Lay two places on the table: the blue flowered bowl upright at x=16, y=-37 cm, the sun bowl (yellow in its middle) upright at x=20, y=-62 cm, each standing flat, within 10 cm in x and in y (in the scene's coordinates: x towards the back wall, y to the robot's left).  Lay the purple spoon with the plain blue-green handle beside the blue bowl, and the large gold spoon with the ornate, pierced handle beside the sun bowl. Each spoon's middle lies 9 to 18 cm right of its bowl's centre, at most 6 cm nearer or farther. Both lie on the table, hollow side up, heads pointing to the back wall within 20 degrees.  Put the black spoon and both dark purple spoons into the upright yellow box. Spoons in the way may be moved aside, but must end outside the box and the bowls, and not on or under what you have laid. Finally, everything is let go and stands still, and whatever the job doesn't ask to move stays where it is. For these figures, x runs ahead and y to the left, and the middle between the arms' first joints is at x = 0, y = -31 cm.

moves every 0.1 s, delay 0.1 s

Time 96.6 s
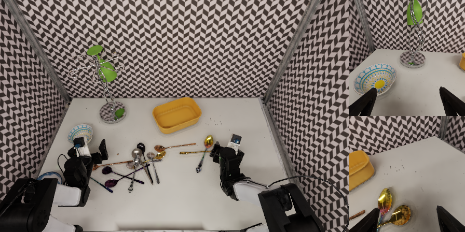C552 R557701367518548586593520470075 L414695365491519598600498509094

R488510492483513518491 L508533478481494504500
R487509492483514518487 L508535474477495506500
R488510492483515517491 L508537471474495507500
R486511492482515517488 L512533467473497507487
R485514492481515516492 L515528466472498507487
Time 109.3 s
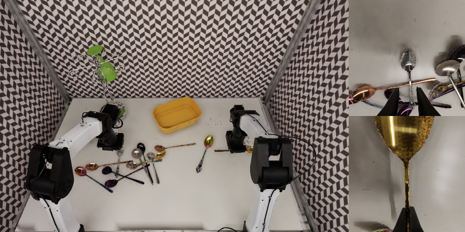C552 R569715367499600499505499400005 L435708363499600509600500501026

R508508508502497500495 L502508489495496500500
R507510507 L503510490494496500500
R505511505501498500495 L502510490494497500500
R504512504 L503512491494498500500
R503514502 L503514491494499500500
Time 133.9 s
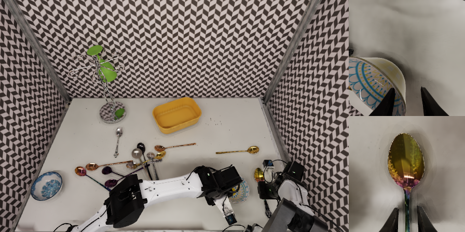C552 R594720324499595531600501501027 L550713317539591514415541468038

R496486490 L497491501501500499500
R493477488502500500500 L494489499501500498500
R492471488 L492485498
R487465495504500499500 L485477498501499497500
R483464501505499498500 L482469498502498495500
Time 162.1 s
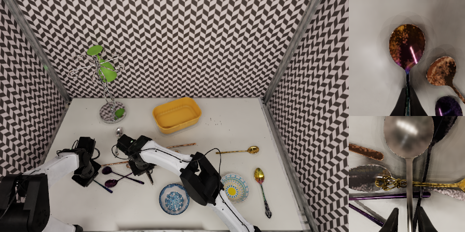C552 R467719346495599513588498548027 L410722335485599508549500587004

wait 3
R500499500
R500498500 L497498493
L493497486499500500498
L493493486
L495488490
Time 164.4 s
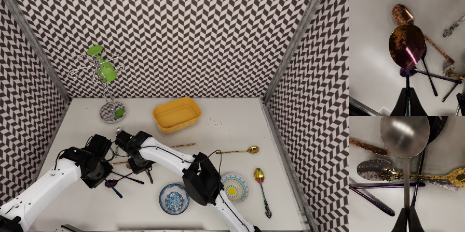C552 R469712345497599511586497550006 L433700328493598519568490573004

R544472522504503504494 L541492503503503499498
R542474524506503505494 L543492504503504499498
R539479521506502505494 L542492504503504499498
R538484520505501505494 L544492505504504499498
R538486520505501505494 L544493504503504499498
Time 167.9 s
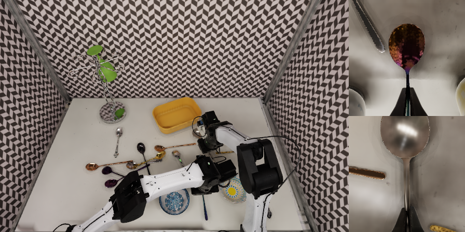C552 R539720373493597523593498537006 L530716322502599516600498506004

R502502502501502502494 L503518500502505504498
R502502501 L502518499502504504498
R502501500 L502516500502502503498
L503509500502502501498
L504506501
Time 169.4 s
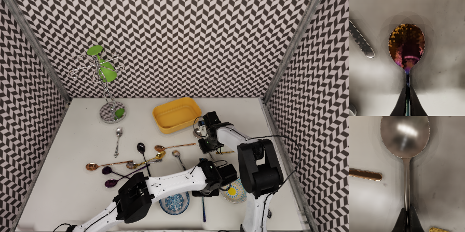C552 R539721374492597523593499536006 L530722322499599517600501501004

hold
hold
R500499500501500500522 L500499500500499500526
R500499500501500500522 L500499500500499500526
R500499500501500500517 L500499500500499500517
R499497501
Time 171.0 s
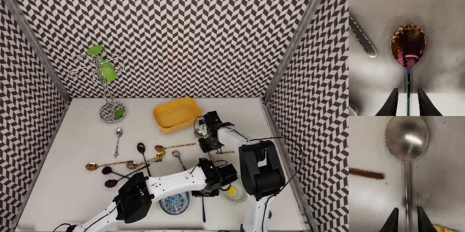C552 R539716374490595528593499536027 L530721322498599517600502502028

R500479493502500500500 L497459500503503493500
R499483493501500500500 L490450508504506492500
R499487492500500500500 L484445515504509491500
R497491491500500500500 L477453521503513493500
R496493490 L470463527503515495500
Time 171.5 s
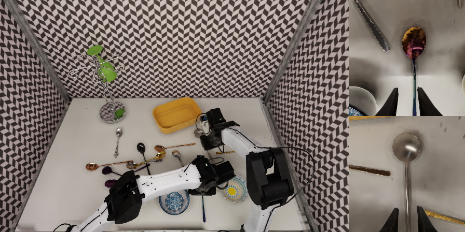C552 R539708373489594533594499535027 L524710323502598519600499496028

R495495490499500500500 L467474528502517497500
R495495491 L468480524501519498500
R495496491499500500500 L471481522500520498500
R495496492 L473481521500521497500
R495497492499499500500 L472482522500521497500
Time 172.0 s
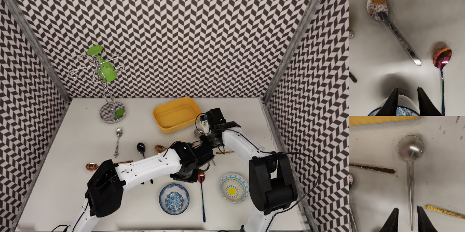C552 R538705371488593534594499535027 L508707334500598518598504480028

R496497492 L471484522500521497500
R497499493 L471484522500521497500
R498501494 L471485521500521497500
R498503495 L471486521500521498500
R498503495 L471487521500521498500
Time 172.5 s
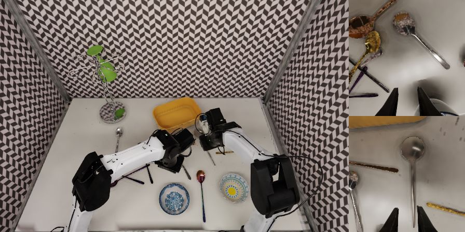C552 R537704370487593535594500535027 L493706344499599515592507461028

R498503496 L471489521500522498495
R498503496 L470491520499522498495
R499502497 L472492518499522497500
R500502498 L475493517499522497500
L481494513498522497500
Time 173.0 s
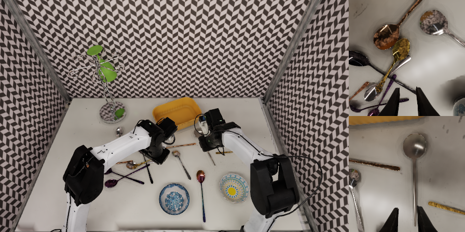C552 R537704369488593534593500536027 L478708353497599511582509443024

L486495511498521497500
L490497508498521497500
L493500507497521497500
L496502505496521498500
L498504504495520498500
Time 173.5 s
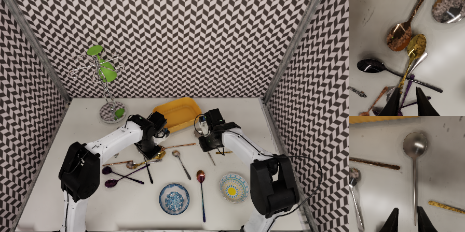C552 R537704369488594533593500536027 L472708357498600508568508427024

L500505503495520498500
L501505502495519497500
L501504501496517497500
L503504501496515497500
L504504501496512497500
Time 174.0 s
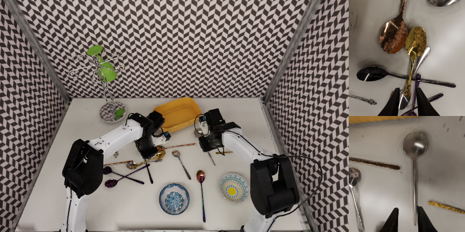C552 R537704369488594533593500536027 L470712358496600503550505414024

L504505501497509496500
L504502501497506496500
L504500500498504495500
L505499500498503495500
L505498500499502495500
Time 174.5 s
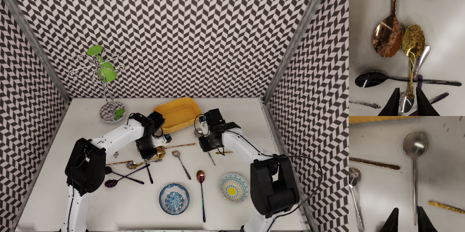C552 R537704369488594533593500536027 L470713358495600501546503411024

L505498500499502495500
L505498500499501495500
L504498500499501496500
L504498501
L503498501
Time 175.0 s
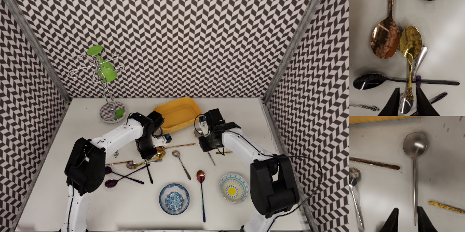C552 R537704369488594533593500536027 L470713358498600499545500411024

L502498501
L501498502
L500499502
L500499501
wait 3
L501503501
L502506502501499500500
L503512502
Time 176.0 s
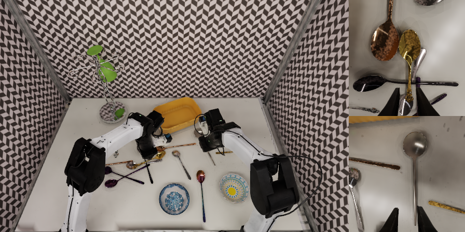C552 R537704369488594533593500536027 L471713359500600501544501410024

L503516501500498501500
L501516499
L499519496497498502500
L498521495497499502500
L498519494497499502500
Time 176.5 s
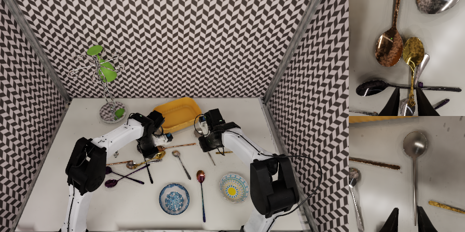C552 R537704369488594533593500536027 L472715360501600502545502411024

L498520493497499503500
L498519493497499503500
L497520493497499503500
L496520493497499503500
L496518493497499503500
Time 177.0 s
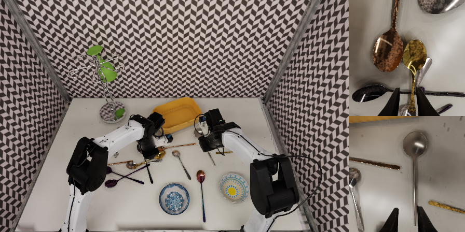C552 R537704369488594533593500536027 L472718360501600502545502411024

L497516493497499503500
L497514493497499503500
L496513493497499503500
L496513493497499503500
L496513492497499503500
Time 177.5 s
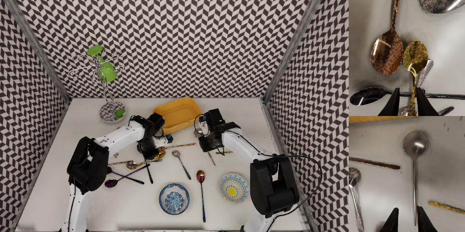C552 R537704369488594533593500536027 L472719361501600502545502411024

L496511493497499503500
L497507496
L499502499
hold
hold
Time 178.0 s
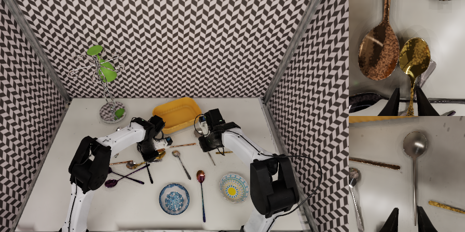C552 R537704369488594533593500536027 L472722359499600500546500411024

hold
L501499499500500500492
L501499499500500500492
L501499498500500500490
L501499497500500500494
L501499496
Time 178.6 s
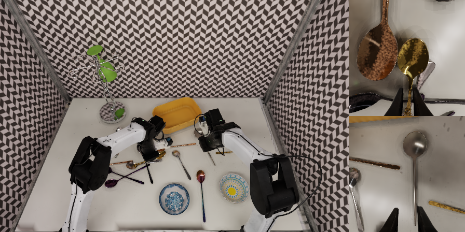C552 R537704369488594533593500536027 L472722359499600500546500411010

L502498496
L502497498501500499490
L501496500501500499490
L501496500
L501496499
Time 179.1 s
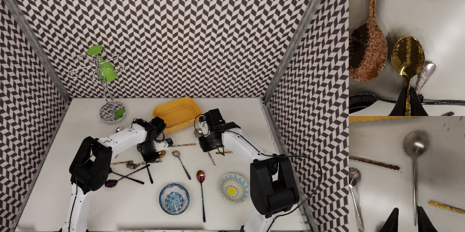C552 R537704369488594533593500536027 L472723358498600500546501411005

L501496499
L501496499
L501496500
L501496500
L501497500
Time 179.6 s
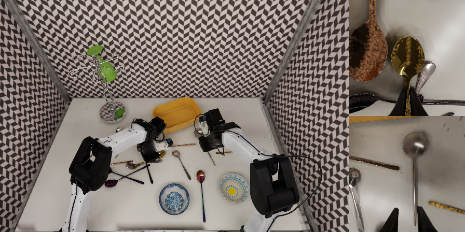C552 R537704369488594533593500536027 L472723358498600500546501411005

L501493499
L501489499501500498496
L502484499502500498496
L502480499503500497496
L501472500504500496496
L499467500505500496496
L487468505505500496496
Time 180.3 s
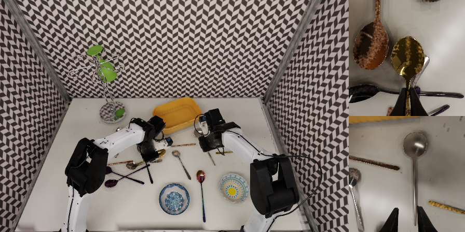C552 R537704369488594533593500536027 L472715357501600504546503411005

L475471508504500497496
R492501499 L464479511503500499496
R485501498 L457486514
R472503497 L456491514
R464504496498501500500 L457492514502504500496
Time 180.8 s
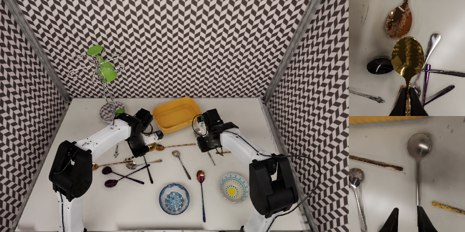C552 R530704368487593533593500538027 L458709361502600506549505413005

R461505496497502501500 L458492514502504500496
R461505495496503501500 L459492515503504500496
R465507492495504500500 L460493516503504500496
R466508490494504499500 L460494515502505500496
R466509488493504499500 L459495515502505500496
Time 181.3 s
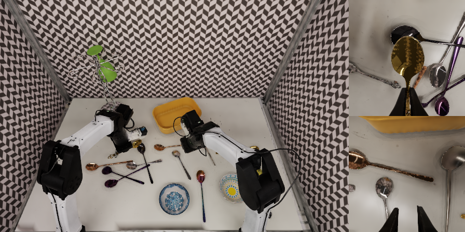C552 R514705368484594532592502539027 L442709365501600506549505413005

R466509488492504498500 L458495515502505500496
R467509488492504498500 L459495516503504500496
R468509487492504498500 L459495516502504500496
R469510486492504497500 L460496517502505500496
R469510486492504497500 L460497519502505500496
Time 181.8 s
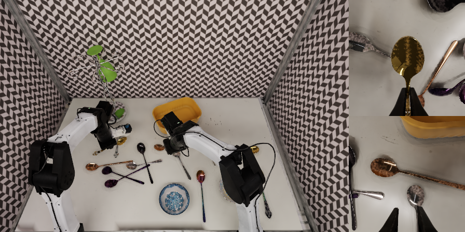C552 R494707365483595526592505539027 L422708369499600507549507413005

R469510487492504497500 L460501520501505500496
R470511486492503496500 L460507519500504500496
R474511487492503496500 L462513517498504500496
R476511487492503496500 L465515515497504500496
R482510488492503497500 L471515514497504500496
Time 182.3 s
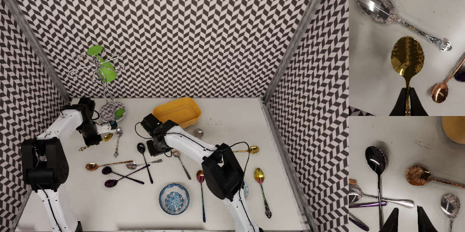C552 R479709363483596522592507539027 L408709374498600507548507413005

R485510489492503497500 L476516512497504499496
R489510489492502497500 L482517510497504499496
R490509490492502497500 L486517508497503499496
R493510489491501497500 L490516507497503499496
R494509489491501498500 L492515507497502499496
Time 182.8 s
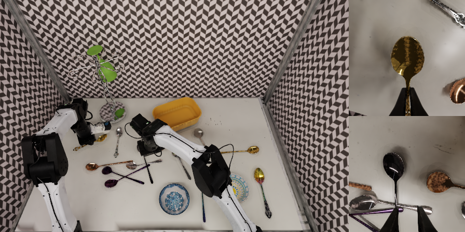C552 R471709363483597519593509537027 L401715375498600504546504411005

R497510488491501498500 L494514508498502499496
R498510489491501498500 L494514506
R500509489493501497500 L495511505
R499509489493500497500 L495511506499501499496
R499509489493500497500 L495513505
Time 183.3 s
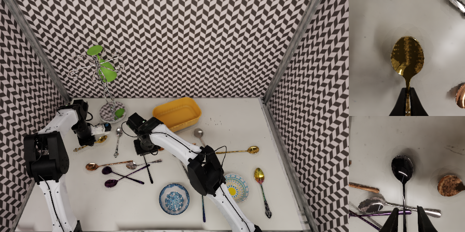C552 R468710363482597515593511536027 L400717376498600502545503411005

R498509490494500498500 L496516505497501499496
R499511490494500497500 L496516505
R501511489494500497500 L496513505
R502509491495500497500 L496509506
R504509490495501497500 L495506506
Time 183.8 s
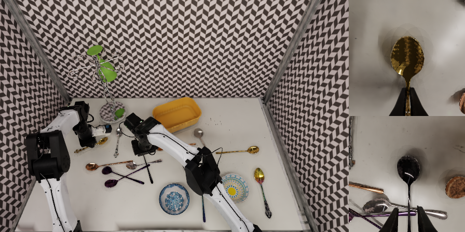C552 R465711362482598513592513536027 L400720375499600500545500411005

R505507492496501497500 L495506506
R505507493496501497500 L496506506
R505507492496500497500 L496506506
R504507493496500497500 L496505505
R502505495497500498500 L498503503
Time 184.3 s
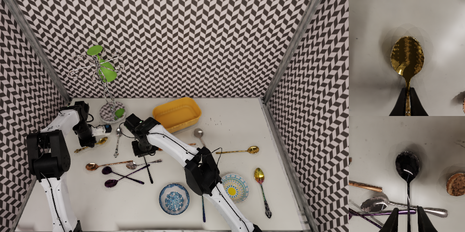C552 R466712361484598510593512535027 L399721376499600499545500411005

R501503497 L499500502
hold
hold
hold
hold
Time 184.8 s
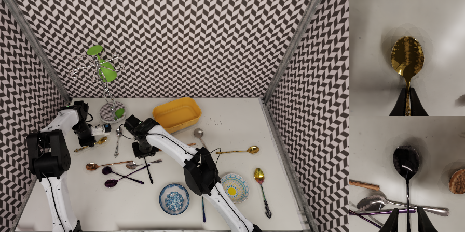C552 R467713360485599508593511535027 L399721377499600500545500410005

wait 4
R499503502 L500501499500500500525
R498507502 L501501499500500500525
R496512503 L500500499500500500517
R495518504
R495523504 L500494499
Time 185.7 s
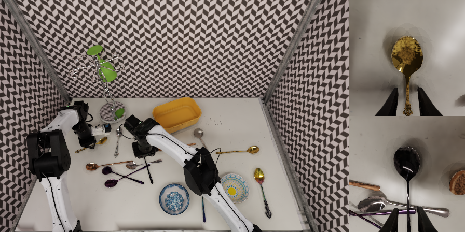C552 R466713360484598509593512535027 L399721377499600500545500410028

R495525503 L500486500502500500500
R496523502 L504473496504501499500
R497522501 L508459493507502499500
R498518500 L508458493507502499500
R499514500 L517461484505506497500
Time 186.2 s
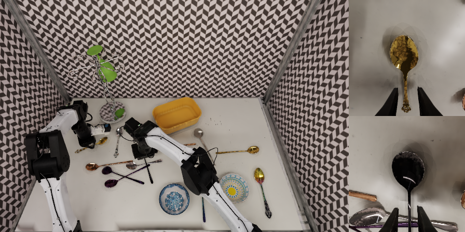C552 R465719361484598509593512535027 L400714376500600504544503410028

R499511500 L525471476503509494500
R500510500 L533479467499512492500
R500510499500499499495 L538482465499514491500
R500510499500499499495 L538482466500515490500
R501509499 L537485465500516490500
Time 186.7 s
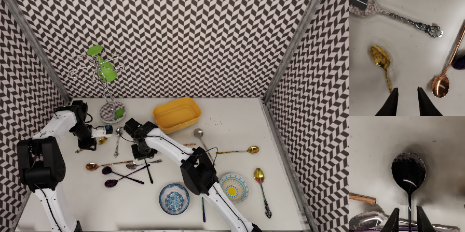C552 R465720361484598509593512535023 L410710366509600502533499406028

R501506500500500500477 L536487465500516489500
R500503500500500500477 L537490465499516489500
R500502500500500500493 L536492466499516488500
L534493468499516488500
L530494471500516488500
